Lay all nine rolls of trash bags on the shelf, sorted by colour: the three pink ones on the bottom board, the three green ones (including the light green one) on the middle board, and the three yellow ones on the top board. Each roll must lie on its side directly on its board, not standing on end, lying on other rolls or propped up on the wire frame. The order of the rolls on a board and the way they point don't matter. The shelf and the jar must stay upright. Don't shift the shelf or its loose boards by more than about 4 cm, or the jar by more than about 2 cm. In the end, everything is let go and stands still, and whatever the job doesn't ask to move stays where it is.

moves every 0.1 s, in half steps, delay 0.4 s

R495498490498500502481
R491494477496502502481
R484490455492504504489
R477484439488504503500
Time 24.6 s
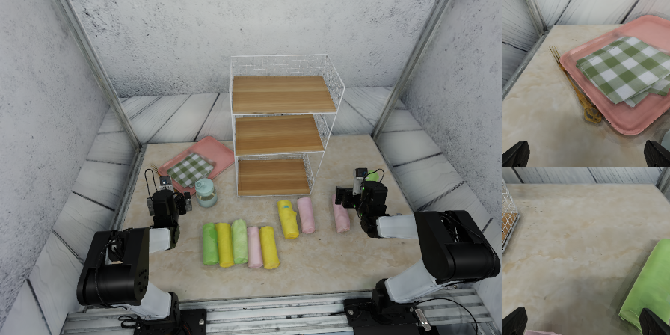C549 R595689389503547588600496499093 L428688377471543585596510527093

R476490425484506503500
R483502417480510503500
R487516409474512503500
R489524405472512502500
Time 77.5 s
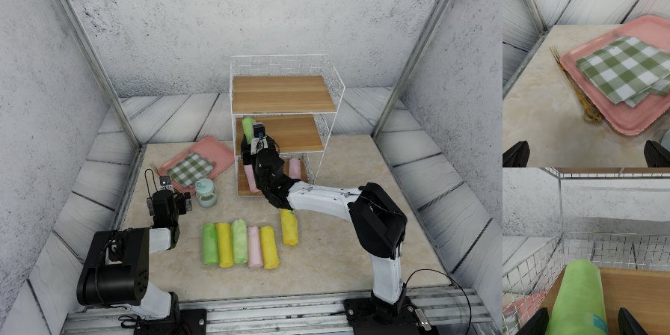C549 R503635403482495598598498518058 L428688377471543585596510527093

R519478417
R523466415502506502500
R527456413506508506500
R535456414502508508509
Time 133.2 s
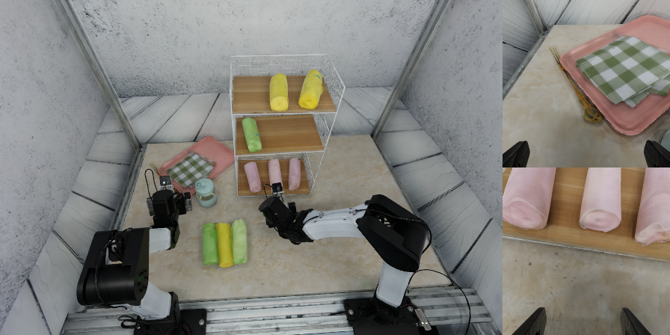C549 R525697368496565576598489515061 L428688377471543585596510527093

R443406451515514525500
R445412451513514525500
R443418451513514523500
R443426449511514521500
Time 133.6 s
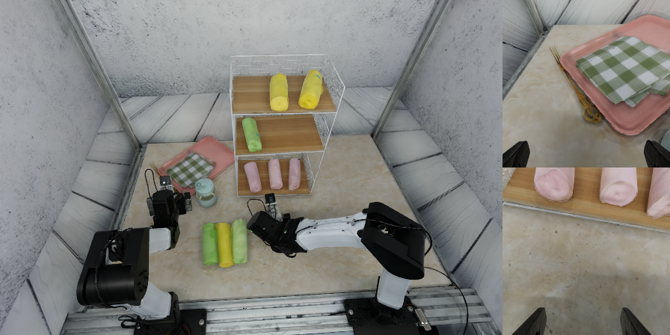C549 R518695356497567574598488515061 L428688377471543585596510527093

R445438445511514519500
R445442443509512519500
R445442443509512521500
R445440447509512521500
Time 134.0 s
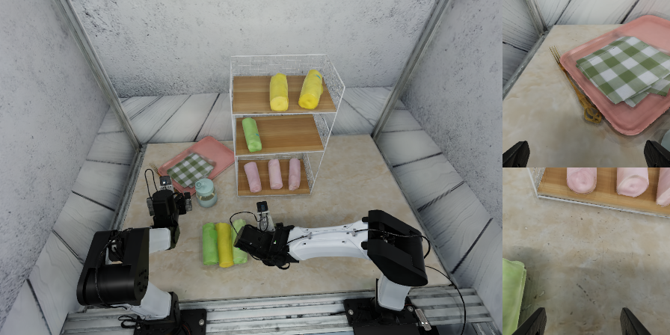C549 R512690347497568573598490514061 L428688377471543585596510527093

R456442469511512521500
R459446476511510521500
R461450478509510521500
R453450475509508521500
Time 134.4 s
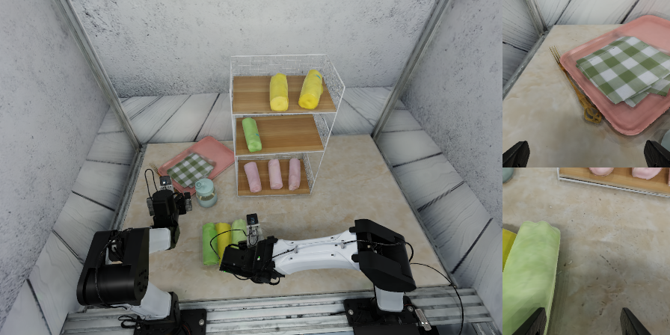C549 R504690333498570571599489513061 L428688377471543585596510527093

R451450475509506523500
R457458484509504523500
R460464492509504523500
R460466498509504523500
